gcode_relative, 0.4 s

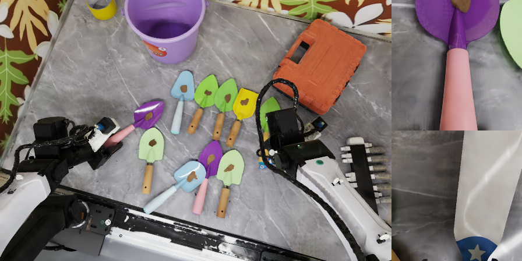R 312 -206 38, 29 -21 -93, -59 -80 0, 40. L 216 272 16, 52 -39 -76, -60 -80 1, 47. Camera 146 3 756, 21 6 -98, 25 -97 0

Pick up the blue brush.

T1 G91 G1 X0.0 Y0.2 Z-5.3 A0.2 B0.1 C0.0 S39.8
T2 G91 G1 X0.0 Y0.0 Z0.0 A0.0 B0.0 C0.0 S46.7
